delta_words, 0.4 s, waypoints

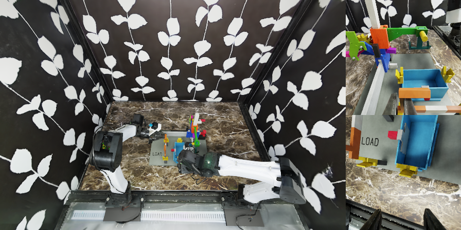R 65 753 266, -33 88 33, 94 30 15, 51. L -45 734 435, 97 25 -2, -2 2 -100, 8. Camera 883, 1 77 63, 100 -1 0

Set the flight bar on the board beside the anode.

R tipaway 0 open 1 L down 5 near 3 tipnear 1 tipleft 1 close 8
